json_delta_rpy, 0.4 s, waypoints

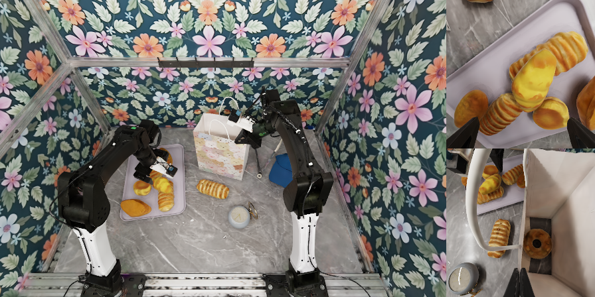R 436 -116 266, 13 68 -72, 98 -20 -2, 2. L 381 206 134, 5 -11 -99, -90 42 -9, 94. Camera -105 -61 893, 63 0 -78, 0 -100 0

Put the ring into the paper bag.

{"right": {"position": {"x": -1.9, "y": 0.6, "z": 1.0}, "rotation": {"roll": 0.2, "pitch": 0.2, "yaw": 0.2}, "grip": 0.00}, "left": {"position": {"x": -7.5, "y": -5.9, "z": -10.5}, "rotation": {"roll": 4.7, "pitch": 4.0, "yaw": -3.1}, "grip": 1.00}}
